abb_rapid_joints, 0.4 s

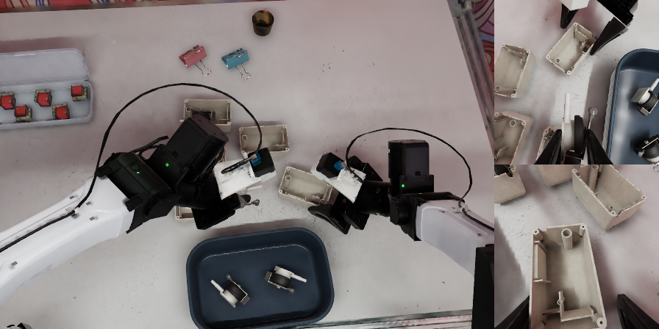R joints 4 92 35 -4 -38 -50, 303 -177 30, 34 64 -69, 90 -44 3, 77. L joints -44 94 67 -31 15 24, 260 -14 123, 17 -55 -82, -95 -31 1, 21. Camera 10 -15 878, 38 -2 -93, 1 -100 2
T_ROB_R: MoveAbsJ [4.3,91.9,34.5,-4.0,-38.2,-50.4], vmax, fine, tool0;
T_ROB_R: g_MoveTo 77.0;
T_ROB_L: MoveAbsJ [-44.3,94.0,66.9,-31.5,15.4,23.5], vmax, fine, tool0;
T_ROB_L: g_MoveTo 21.2;

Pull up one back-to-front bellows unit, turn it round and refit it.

T_ROB_R: MoveAbsJ [22.3,100.9,62.3,-41.3,-7.6,-42.3], vmax, fine, tool0;
T_ROB_R: g_MoveTo 78.1;
T_ROB_L: MoveAbsJ [-44.8,92.1,65.2,-28.7,13.5,20.9], vmax, fine, tool0;
T_ROB_L: g_MoveTo 10.7;
